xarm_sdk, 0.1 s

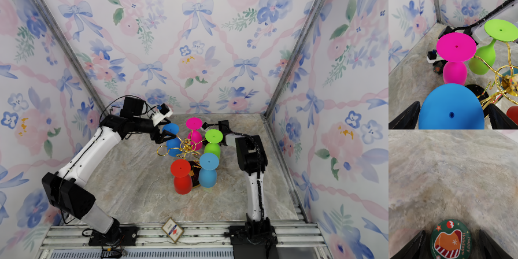R 529 -122 13, 44 63 -64, 82 -58 0, 67. L 365 51 312, 28 -79 -54, -94 -35 2, 87. Camera -107 -59 879, 64 1 -77, -1 -100 -1
right.set_servo_cartesian([529.3, -122.1, 13.2, -179.7, -50.1, 54.5])
right.set_gripper_position(615)
left.set_servo_cartesian([365.3, 51.2, 311.9, 178.1, -57.2, -68.1])
left.set_gripper_position(798)

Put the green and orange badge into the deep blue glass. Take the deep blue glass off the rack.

right.set_servo_cartesian([527.2, -123.1, 8.3, -178.5, -49.1, 53.1])
right.set_gripper_position(610)
left.set_servo_cartesian([366.6, 51.2, 312.9, 178.5, -57.4, -68.2])
left.set_gripper_position(794)
